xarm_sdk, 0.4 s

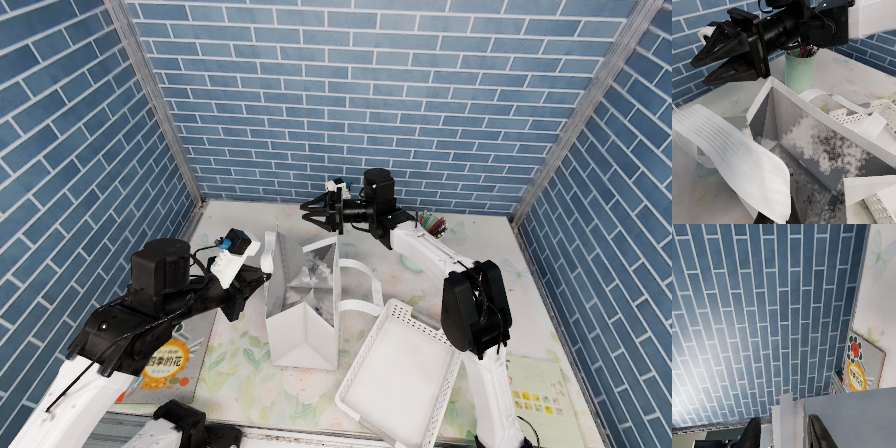R 448 113 281, -3 100 -9, -2 -9 -100, 29. L 238 164 314, 65 -63 -42, -70 -72 0, 7. Camera -82 6 816, 68 4 -73, 8 -100 1
right.set_servo_cartesian([447.7, 113.0, 280.6, -95.3, 1.1, 1.8])
right.set_gripper_position(269)
left.set_servo_cartesian([237.7, 163.9, 313.6, 179.8, -64.9, -44.1])
left.set_gripper_position(60)

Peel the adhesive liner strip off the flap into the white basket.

right.set_servo_cartesian([449.6, 113.2, 275.0, -95.7, 1.7, 1.5])
right.set_gripper_position(261)
left.set_servo_cartesian([236.9, 164.1, 313.7, 179.9, -64.9, -44.2])
left.set_gripper_position(15)
